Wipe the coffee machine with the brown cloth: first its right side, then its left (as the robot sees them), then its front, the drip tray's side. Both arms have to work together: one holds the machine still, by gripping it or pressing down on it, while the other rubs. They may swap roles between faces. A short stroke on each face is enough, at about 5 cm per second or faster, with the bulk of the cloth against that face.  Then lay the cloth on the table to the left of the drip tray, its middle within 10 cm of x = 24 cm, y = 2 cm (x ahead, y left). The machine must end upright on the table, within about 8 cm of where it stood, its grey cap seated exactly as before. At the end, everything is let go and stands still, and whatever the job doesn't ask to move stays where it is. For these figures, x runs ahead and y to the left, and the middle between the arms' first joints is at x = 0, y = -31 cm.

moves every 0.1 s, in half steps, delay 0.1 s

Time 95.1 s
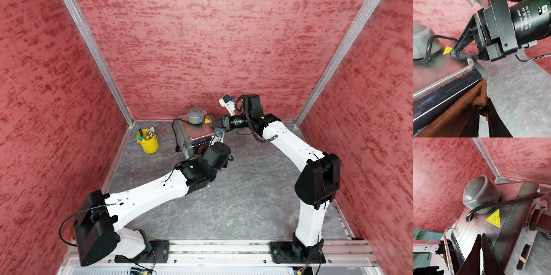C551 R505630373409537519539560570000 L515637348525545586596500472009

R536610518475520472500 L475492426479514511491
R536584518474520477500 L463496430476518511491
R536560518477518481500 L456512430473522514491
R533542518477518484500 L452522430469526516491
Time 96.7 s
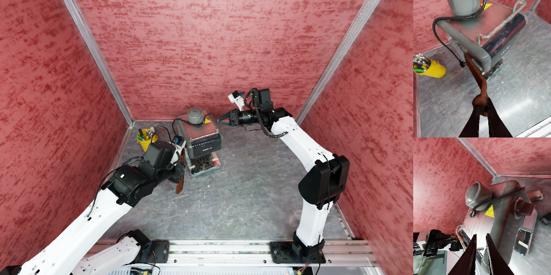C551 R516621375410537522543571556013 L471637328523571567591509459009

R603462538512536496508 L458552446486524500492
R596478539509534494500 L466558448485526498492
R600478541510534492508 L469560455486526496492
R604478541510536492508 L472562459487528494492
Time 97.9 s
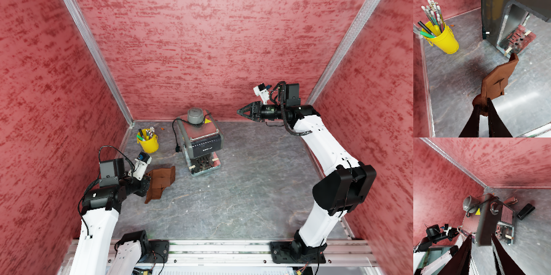C551 R536616379414537537551571548028 L439659323518578560594504466009

R536486525512518491500 L500558507487508475492
R536486525512518491500 L504556500487508475492
R536486525512518491500 L505568496484510473492
R536486525512518491500 L506572494483510471492
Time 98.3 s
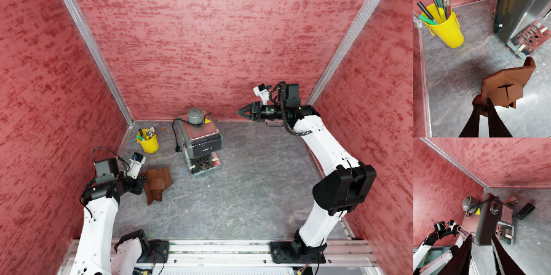C551 R536616379414537536551571548028 L432666327518579558596501470009

R536486525512518491500 L500580496484510469492
R530486521512516491500 L500582500484508469492
R530484521514516492500 L502582501487510468492
R530484521513516494500 L500572507491508469492
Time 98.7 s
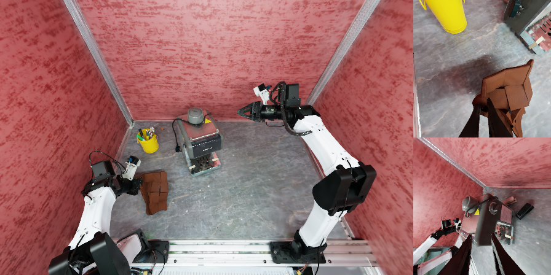C551 R536616379415537538552571547028 L425680327521584551596491475009

R528484520513514494500 L497564517497508470492
R528488520511514493500 L496562521498506468492
R527490521511514493500 L514538516502508473492
R527492521511514493500 L526512511505510477492
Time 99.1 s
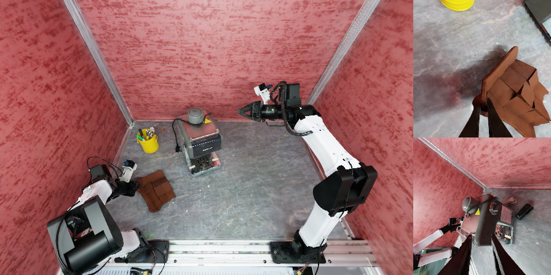C551 R536616379415537538552571548028 L418692329525584547596483479009

R528490522511514493500 L537490509507512481520
R527490521511514493500 L538490503504512482520
R527490521511514493500 L539492501503510480516
R527490521511514493500 L540492499501510479500
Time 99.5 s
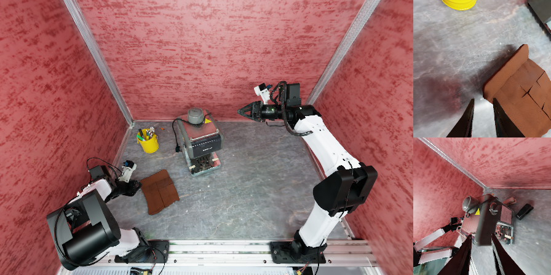C551 R536616379415537538552571548028 L417691330525583549596485478028

R527490521511514493500 L540492499501508479500
R527490521511514493500 L540492499501508479500
R525490520510512495500 L535478489501508479500
R518490513509510496500 L529464480501508479500
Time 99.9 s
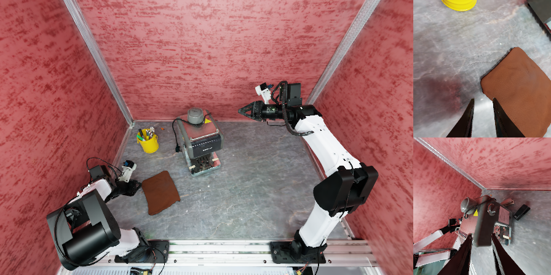C551 R538615381418538542556569547028 L417691330525583549596485478028

R509494508507504497500 L526440474499508483500
R502498504 L530420474498506487500
R502502504 L540408478497506493500
R502502504 L544416478492502497500
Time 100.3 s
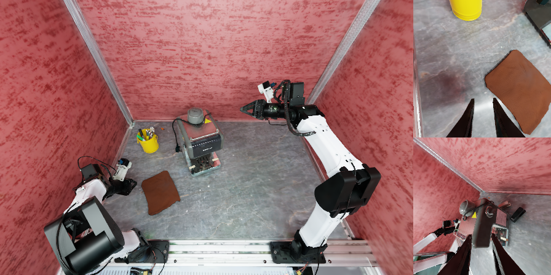C551 R539614381419538544557567548028 L413680329519583552597491479028

R502502504 L549430478488500497500
R502502504 L550460480487500490500
R501502503 L549472478487500487500
R501502503 L545476481487500487500
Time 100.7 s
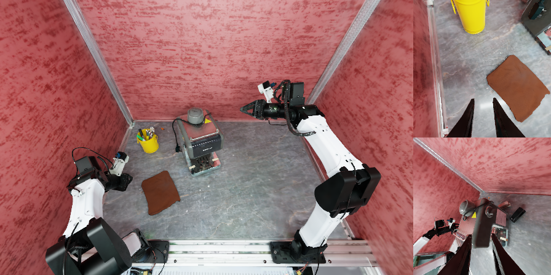C551 R539614381419538544557567548028 L413671328510585552598500482028

L544468485490502489500
L544466490492502490500
L543474487493502489500
L543480487492502486500
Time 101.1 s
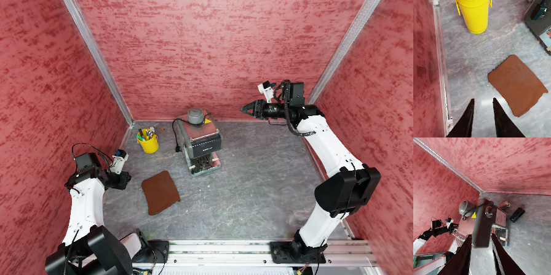C551 R539614381419538545557567548028 L413666328505586551599504484028

L543482487492502486500
L544480490492504486500
L543480491494504487500
L543486491495506485500
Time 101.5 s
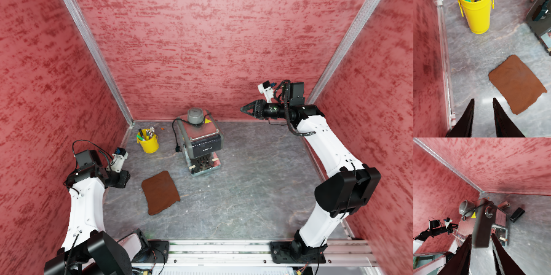C551 R539614381419538545557567548028 L413663328502587549599506486028

L542492489496506483500
L544496490494508482500
L543498491496508481500
L545496492496508481500
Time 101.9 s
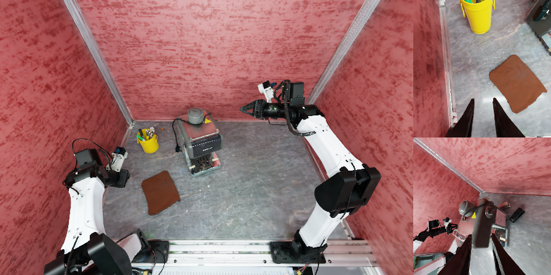C551 R539614381419538545557566548028 L413662328500587549599507486028

L544498494497508482500
L544498494497508482500
L544498494497508482500
L544498494497508482500
L544498494497508482500
L544498494497508482500
L544498494497508482500
L539496494499508483500
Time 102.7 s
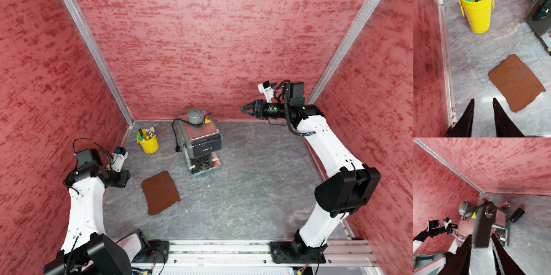C551 R539614381419538545557566548028 L415663327502588548599505486028

L531496496500506486500
L522496499499504490500
L516498501500504493500
L513498501501504494500
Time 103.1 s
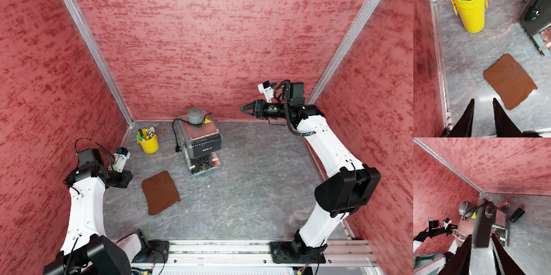C551 R539614381419538545557566548028 L417662327506588547599502484028

L512500500501502494500
L512500500501502494500
L510500499501502494500
L510500499501504494500
L509500501501504494500
L510500499500504496500
L510502499500504496500
